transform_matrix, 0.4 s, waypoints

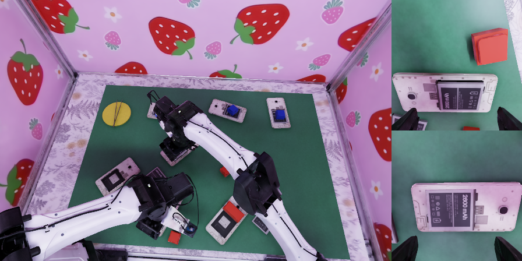R 364 68 60, 10 10 -99, 68 -73 -1, 85. L 136 106 61, 0 0 -100, -89 46 0, 86. Camera 26 -3 805, 48 2 -88, 4 -100 0
right matrix: 0.725 0.682 0.098 0.364 0.675 -0.731 0.099 0.068 0.139 -0.006 -0.990 0.060; gripper: 0.085
left matrix: -0.462 -0.887 0.002 0.136 -0.887 0.462 0.000 0.106 -0.001 -0.002 -1.000 0.061; gripper: 0.086

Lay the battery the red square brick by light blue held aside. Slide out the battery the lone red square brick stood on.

right matrix: 0.668 0.691 0.275 0.370 0.635 -0.723 0.274 0.092 0.388 -0.008 -0.921 0.071; gripper: 0.086
left matrix: -0.466 -0.885 0.009 0.140 -0.885 0.466 -0.016 0.104 0.010 -0.016 -1.000 0.060
